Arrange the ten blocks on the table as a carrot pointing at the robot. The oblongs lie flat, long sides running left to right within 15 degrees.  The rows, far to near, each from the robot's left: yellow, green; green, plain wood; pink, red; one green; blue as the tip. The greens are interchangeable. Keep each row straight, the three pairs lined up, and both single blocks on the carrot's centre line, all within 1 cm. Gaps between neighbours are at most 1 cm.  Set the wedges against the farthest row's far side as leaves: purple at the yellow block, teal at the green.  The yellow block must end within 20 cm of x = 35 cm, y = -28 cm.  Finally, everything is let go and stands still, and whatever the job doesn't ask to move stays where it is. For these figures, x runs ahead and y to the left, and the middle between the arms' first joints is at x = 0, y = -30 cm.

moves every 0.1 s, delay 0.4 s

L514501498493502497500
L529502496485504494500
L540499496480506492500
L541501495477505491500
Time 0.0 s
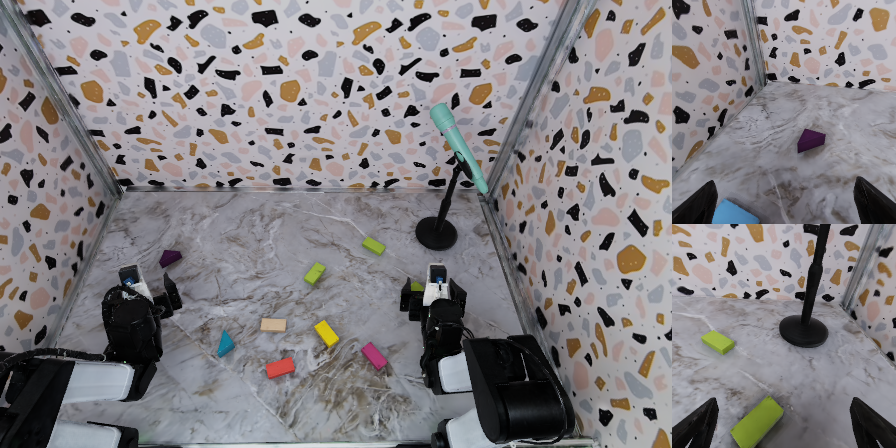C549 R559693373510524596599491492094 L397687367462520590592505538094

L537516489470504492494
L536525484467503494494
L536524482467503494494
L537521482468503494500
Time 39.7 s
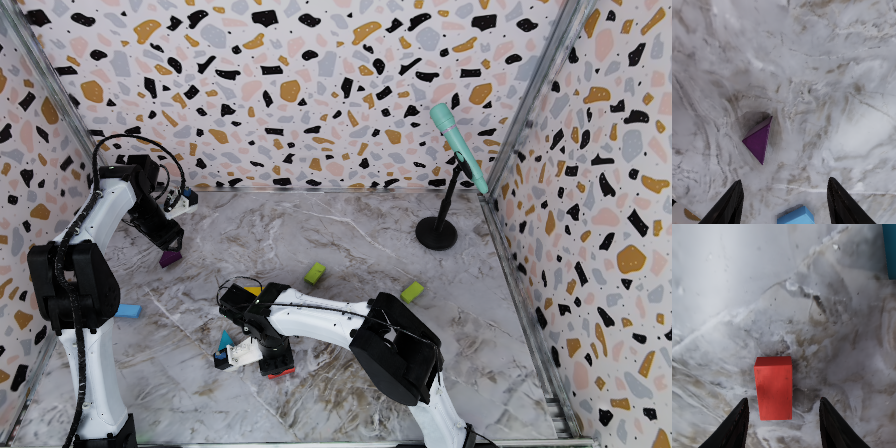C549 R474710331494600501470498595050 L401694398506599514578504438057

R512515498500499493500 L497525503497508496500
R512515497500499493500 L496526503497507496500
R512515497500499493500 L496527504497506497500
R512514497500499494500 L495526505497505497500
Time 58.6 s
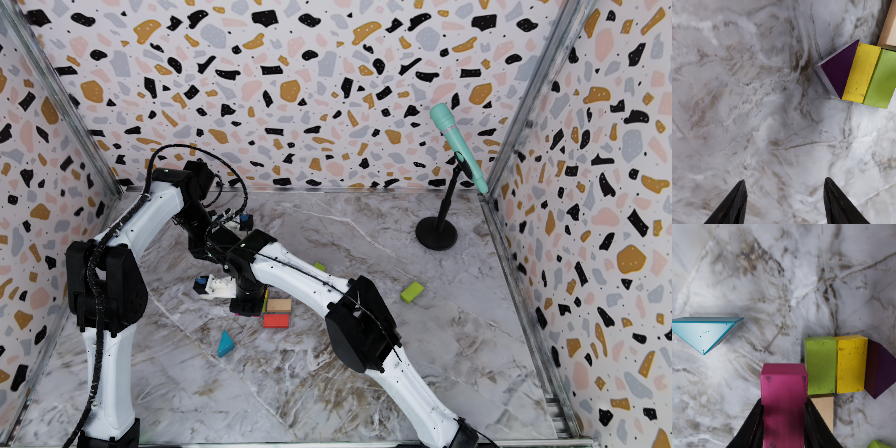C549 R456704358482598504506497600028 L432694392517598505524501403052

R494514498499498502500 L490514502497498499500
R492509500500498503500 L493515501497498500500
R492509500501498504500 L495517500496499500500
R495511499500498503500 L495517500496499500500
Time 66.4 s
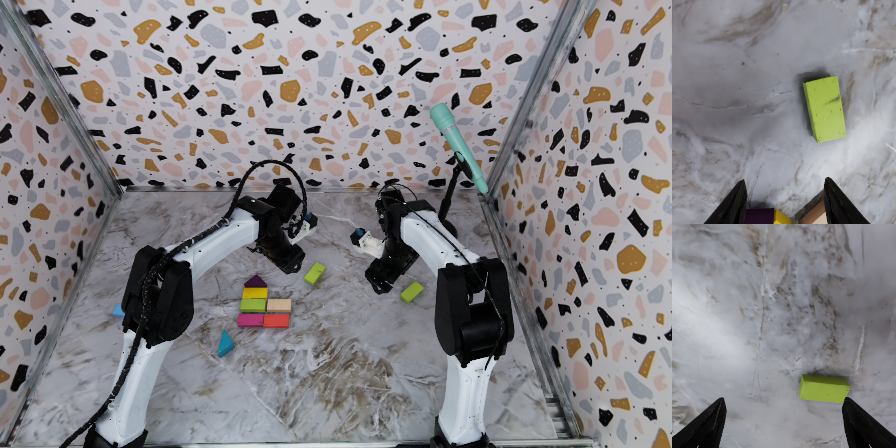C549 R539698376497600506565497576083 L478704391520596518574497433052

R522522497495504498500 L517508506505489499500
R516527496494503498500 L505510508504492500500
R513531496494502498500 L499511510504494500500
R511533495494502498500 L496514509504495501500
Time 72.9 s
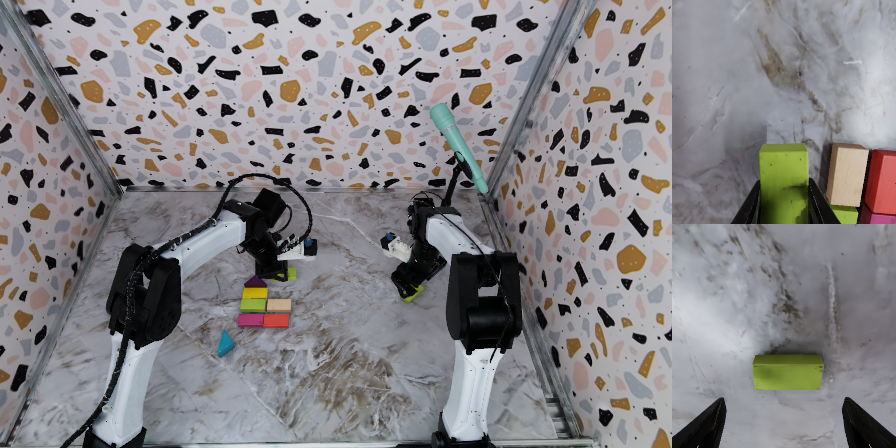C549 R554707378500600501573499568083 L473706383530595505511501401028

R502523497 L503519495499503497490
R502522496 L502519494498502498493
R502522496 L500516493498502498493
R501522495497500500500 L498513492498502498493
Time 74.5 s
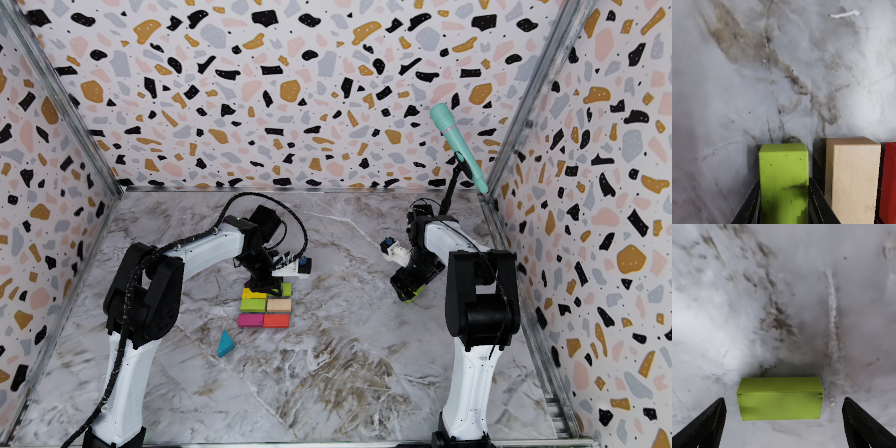C549 R555715378500600502574499568083 L470716379530595501504500400028

hold
hold
hold
L499500500500500500504
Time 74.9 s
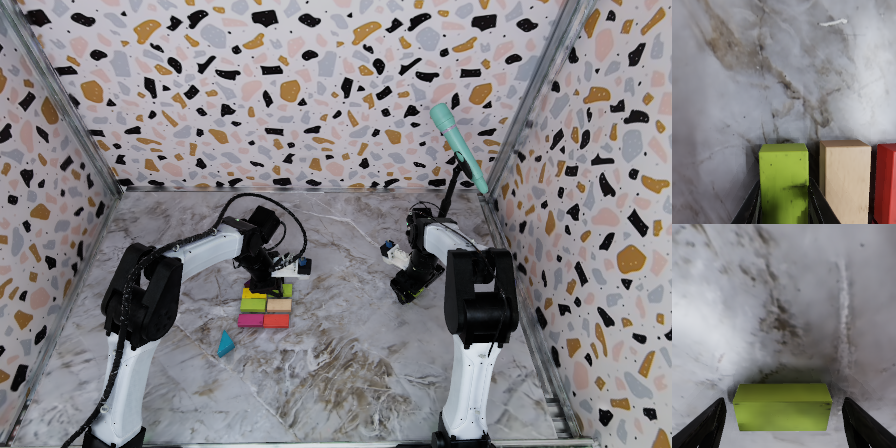C549 R555716378500600501574499568083 L471715378532595501503500400028

R500499500500500500469 L499500500500500500514
R500498500500500500469 L500500500500500500506
R500499500500500500483
R500499500500500500494
R500499500500500500493
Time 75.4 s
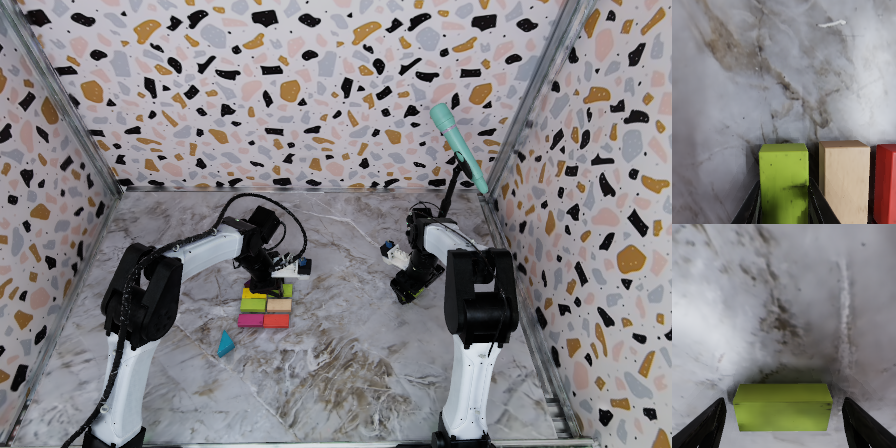C549 R555716378500600501574499568076 L471715378533595500502500400030

R500499500500500500494
R500499500500500500504
R500485500 L500481500
R500471500 L500461500
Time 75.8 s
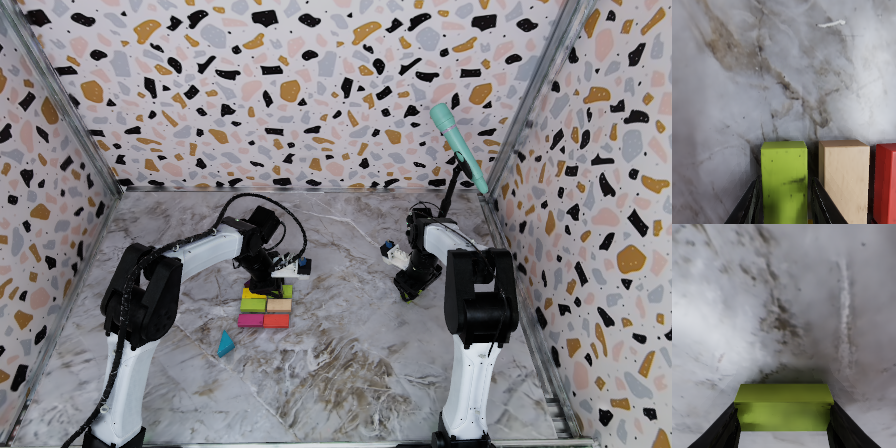C549 R555716378500600501574499568059 L471715378533595500502500400034

R492458498501502500500 L493456500500496501500
R485449499502503500500 L486459500501493502500
R485455499503504500500 L484476496499492502500
R474465494502506500500 L474491493496488505511
R467476488501509500500 L466501491495484506511
R465481487501511500500 L462505489495482507507
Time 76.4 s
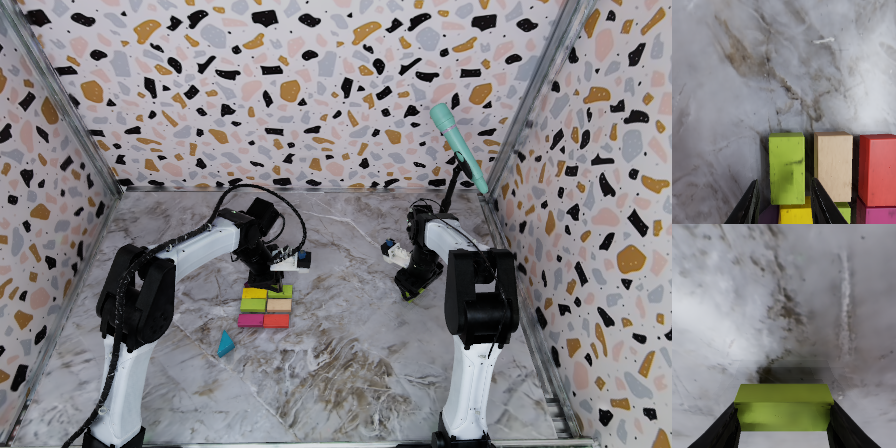C549 R555712377500600499574501567059 L470707379533594502503501400034

R461484487502512500500 L461502492496481507513
R461487487502514500500 L463500497498481507513
R459490485502516500500 L464501498499481507507
R471493488501513500500 L473503499499485506500
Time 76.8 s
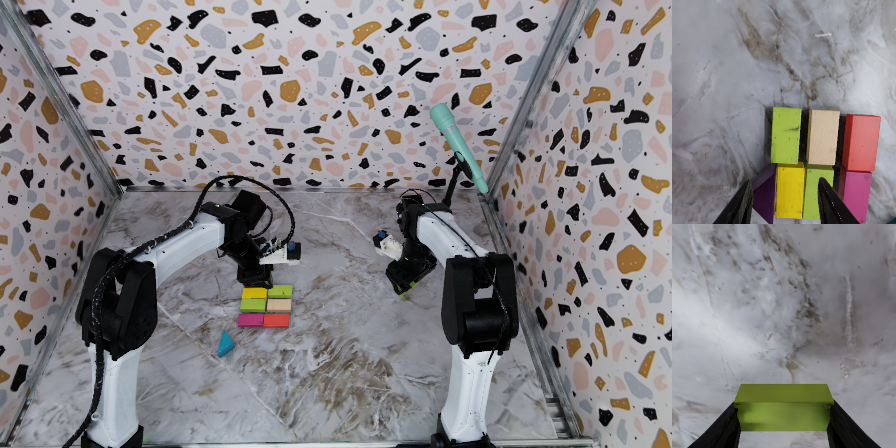C549 R547703375501600499576500565059 L464701377532595504512500401044

R471493488502514500500 L473503499499485506512
R468492489502514501500 L471503499499484505512
R461492487502515501500 L465503497499482506507
R469492490502512501500 L472502499499485505500
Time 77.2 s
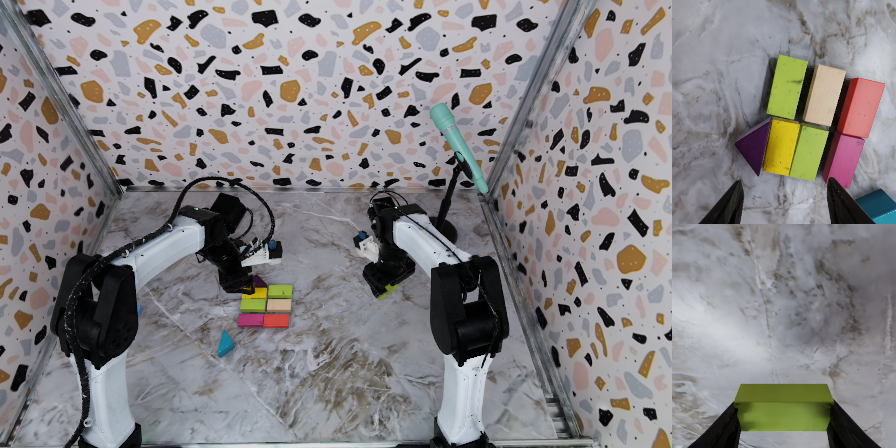C549 R533702371501600499581500559059 L453700375527596507529498404057

R468492490502513501500 L472501500499485505513
R466492491503514501500 L471503499499484506512
R459491490503515501500 L464504495498482506506
R466491494503511501500 L471503497498485506500
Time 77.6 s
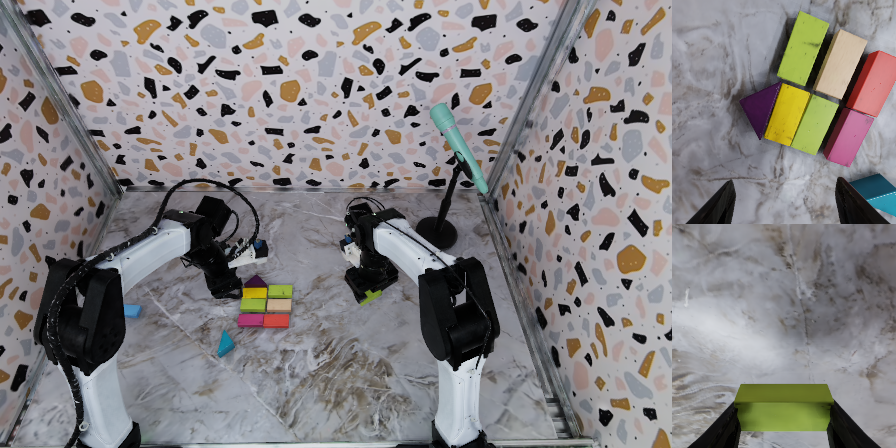C549 R523702367501600499586499552059 L444701373523597508542498409069

R465493495502512502500 L471502498498485505500
R464497493501514501500 L471503497498484505500
R458500491500515501500 L464504494497482506500
R466500492500512501500 L471503496497485506500
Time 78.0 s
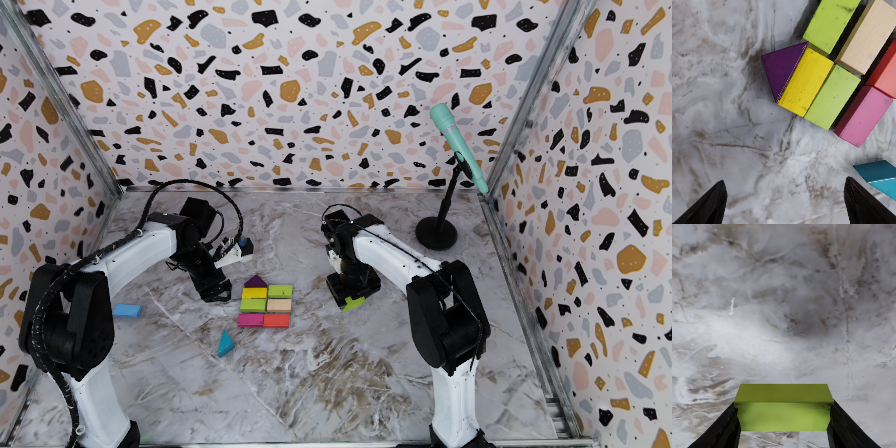C549 R511700361501600500590499544059 L435700372518598510555498417081

R465499491500512501500 L471502496497485505500
R464499491500514501500 L470503494496485505500
R457499491501515501500 L464503491495482506500
R466500492501512501500 L471503491495486505500
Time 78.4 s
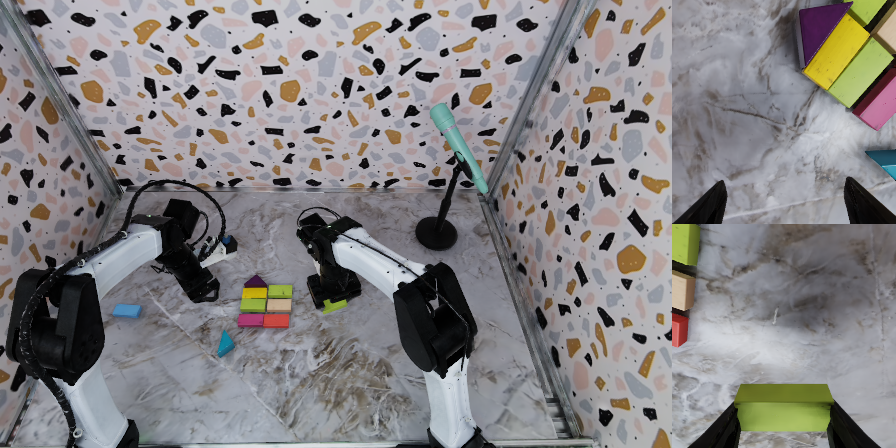C549 R500700359501600501593499536059 L426700372515598512567499425081

R466500489500512500500 L471503490495486505500
R465499490500513500500 L470504489494485505500
R457499490500515500500 L464504488494482505500
R467500491500512500500 L471504490494486505500
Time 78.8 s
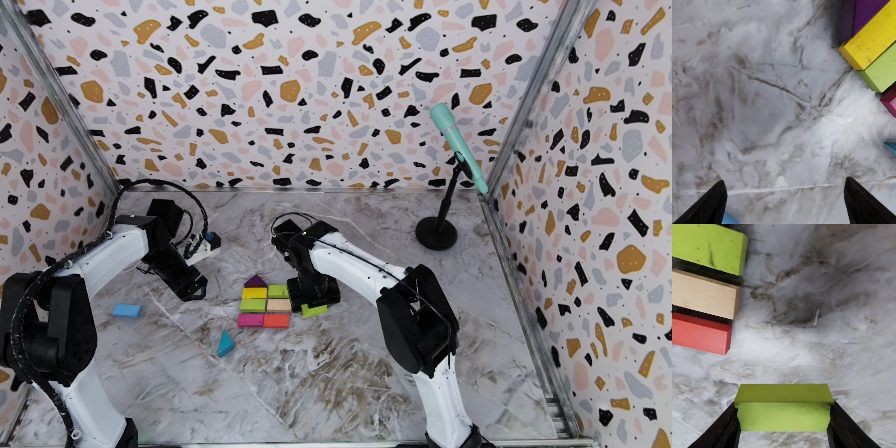C549 R489700355500600501596500527059 L418700371511599512576499435081

R468503488500512500500 L471504489494485505500
R468505487499513499500 L469503489493484505500
R462506488500514500500 L464503488493482505500
R465515490500512500500 L457503487492479505500
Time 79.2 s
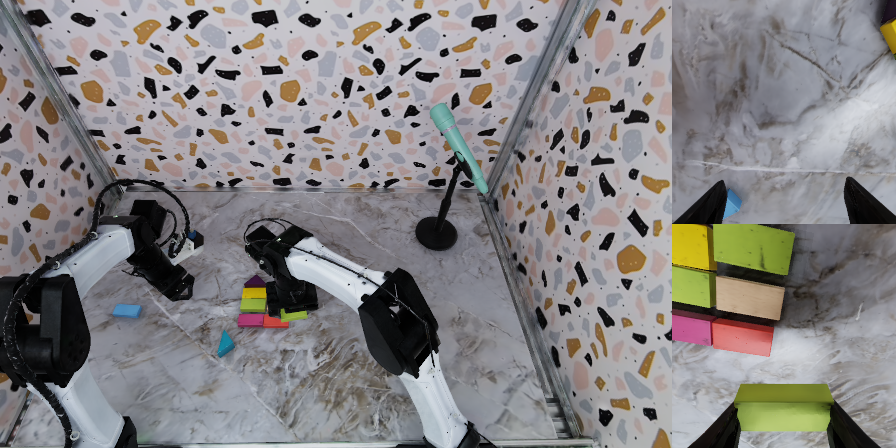C549 R479700353500600502598500519059 L411700370509599511583499445081

R472522488500511499500 L454502488492478504500
R482520493500509499500 L463502491493481504500
R487521499500507500500 L462505493493481504500
R490521503502505502500 L461511492492480504500
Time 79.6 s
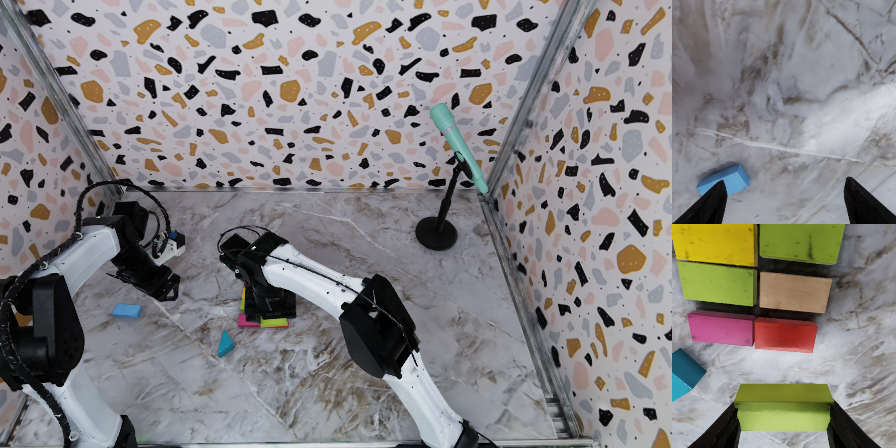C549 R469701349500600502599500510059 L402700368505599509590499457081

R491517504502504503500 L467513493491483503500
R493520502501503502500 L469522492491485503500
R494520502 L475527494492487502500
R494517502 L482525496493491502500
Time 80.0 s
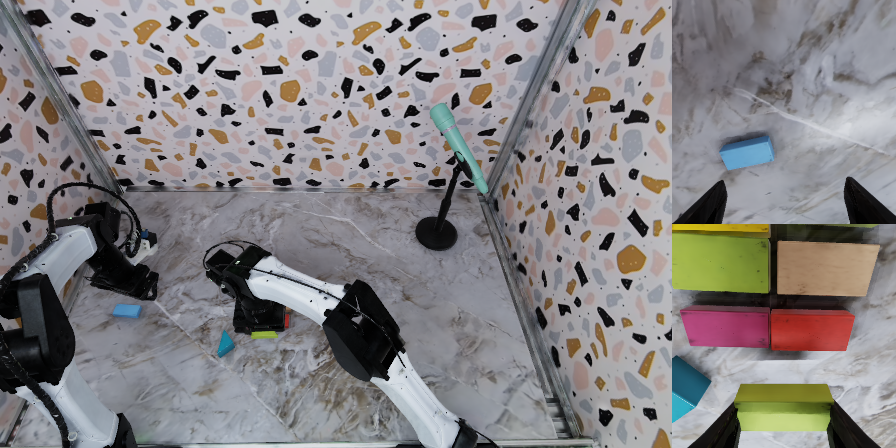C549 R464707346502600500600498504059 L390699366503600507597499476081

R495515502 L487529496494493502500
R495512503 L493531497495496502500
R496509503 L496530496495497502500
R496508505 L496530496494498502500
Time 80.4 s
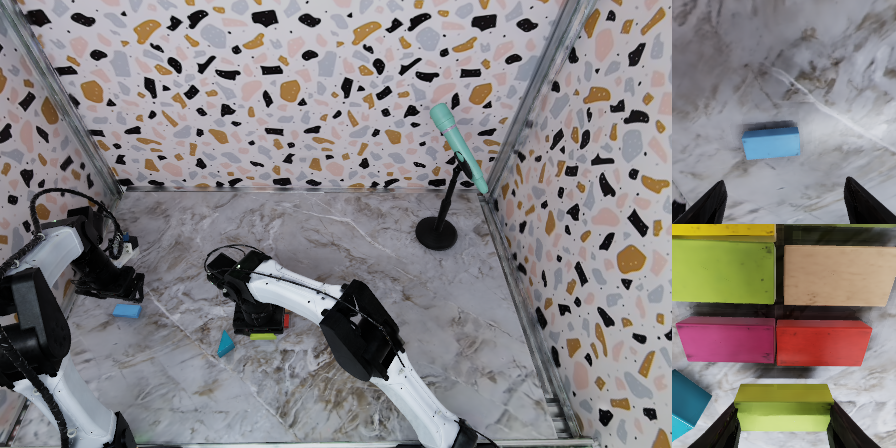C549 R463711347501600501600499503059 L381703364502600503599499489081

R496506506 L496527498495498502500
R495505507 L496525498495498502500
R494503509 L496524496495498502500
R495502511 L496522495494498502500
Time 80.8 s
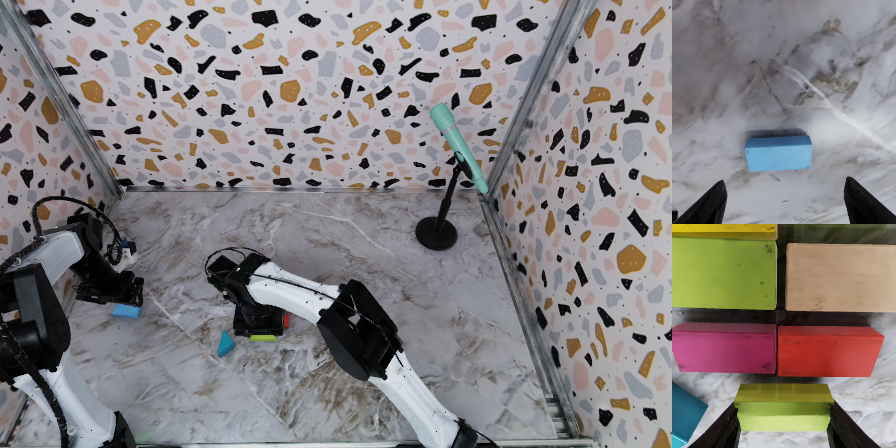C549 R463713347501600501600499503059 L380708364502600503600499492081

R496502512 L496521495494498502500
R497502511 L496519495494498502500
R497503509 L497518494494498502500
R498503506 L497517493494498502500
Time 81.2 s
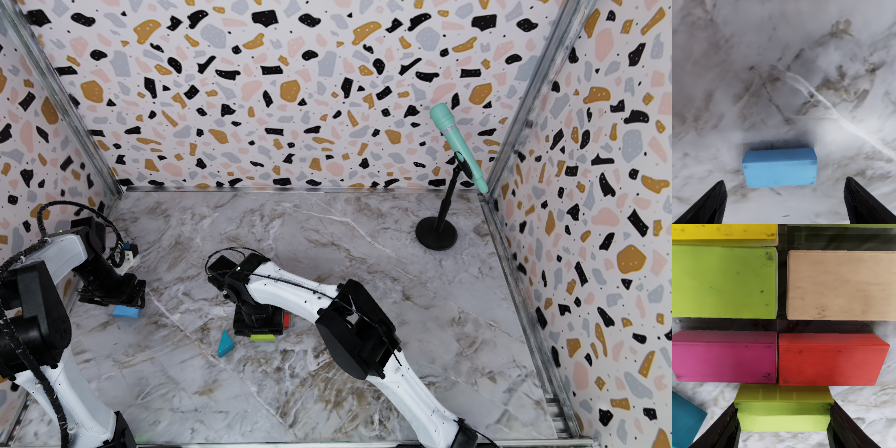C549 R463714348501600501600499502059 L380711365501600503600499492081

R498502503 L497516492494498502500
R497502502 L497516493494498502500
R497502502 L497515493494498502500
R497502503 L498513494495498501500
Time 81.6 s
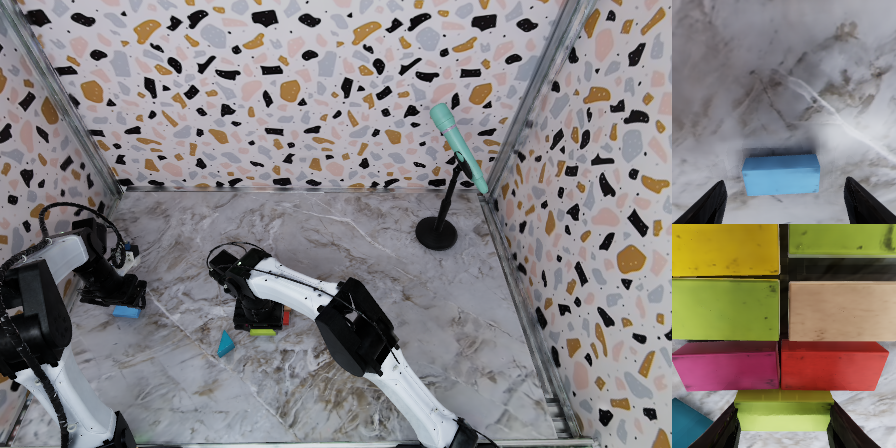C549 R462714351500600501600500502059 L380712365501600504600499492081

R497502502 L499508495496498501500
R498502501 L499503498
hold
hold
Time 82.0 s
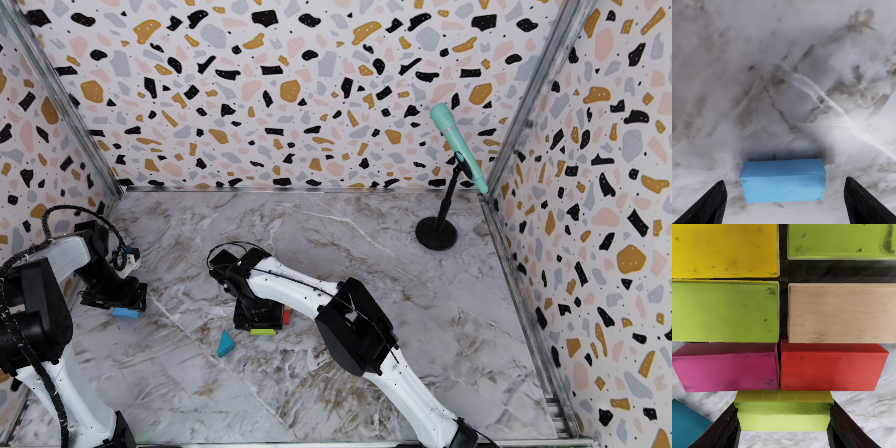C549 R462714351500600501600500502059 L379715364500600501600500493081

hold
hold
R500500501501500500514 L501499501500501499469
R500500501501500500512 L501499501500501500469
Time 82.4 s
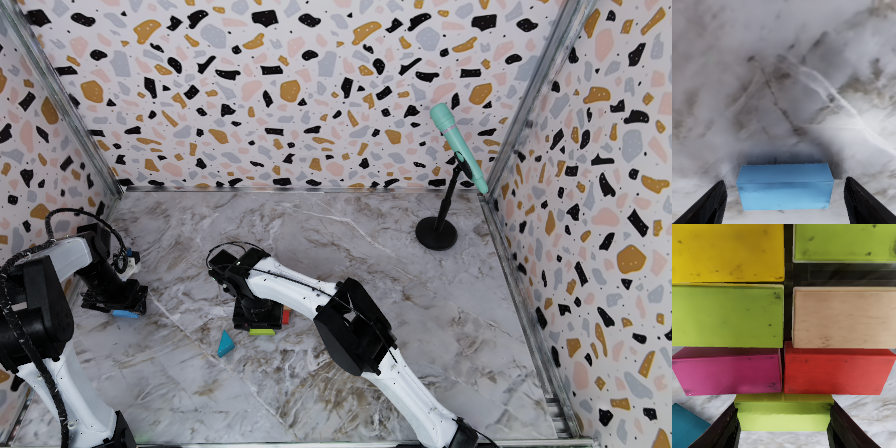C549 R462715351500600501600500502059 L379716363500600498600500495081

R500500501501500500508 L500498502501501500483
L500498502501500500493
L499498502501500500493
L499498502501501500493
